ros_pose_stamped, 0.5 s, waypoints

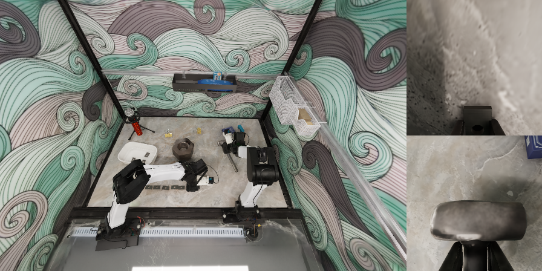R 413 -296 63, 66 24 -71, 23 -97 -10, 20. L 172 -81 14, -1 -21 -98, -100 10 -1, 22. Camera -146 -61 882, 62 -10 -77, -12 -99 3
right_pose: {position: {x: 0.4133, y: -0.2959, z: 0.0625}, orientation: {x: -0.920, y: -0.089, z: -0.369, w: 0.092}}
right_gripper: {position: 0.0201}
left_pose: {position: {x: 0.1724, y: -0.0813, z: 0.0140}, orientation: {x: 0.668, y: -0.736, z: 0.077, w: 0.076}}
left_gripper: {position: 0.0219}

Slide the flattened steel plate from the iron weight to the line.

right_pose: {position: {x: 0.4172, y: -0.2993, z: 0.0332}, orientation: {x: -0.930, y: -0.051, z: -0.353, w: 0.088}}
right_gripper: {position: 0.0000}
left_pose: {position: {x: 0.1709, y: -0.0855, z: 0.0177}, orientation: {x: 0.664, y: -0.738, z: 0.082, w: 0.089}}
left_gripper: {position: 0.0111}
